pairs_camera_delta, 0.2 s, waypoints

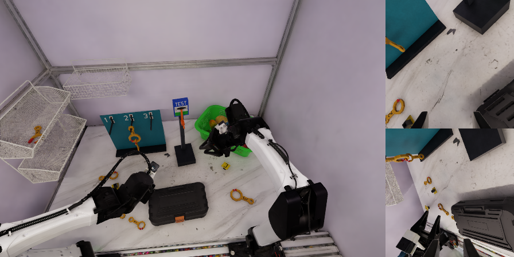R 47 81 714, -69 36 63, 67 64 36, 24. L -189 210 736, 7 -10 99, 82 57 0, 41. Camera 822, -1 -70 -72

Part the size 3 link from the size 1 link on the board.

R: position x=+0 y=+0 z=+0 rotation rx=+0.1 ry=-0.1 rz=-0.1 grip=-1 | L: position x=+9 y=-36 z=+6 rotation rx=+5.9 ry=+6.6 rz=-8.7 grip=+1
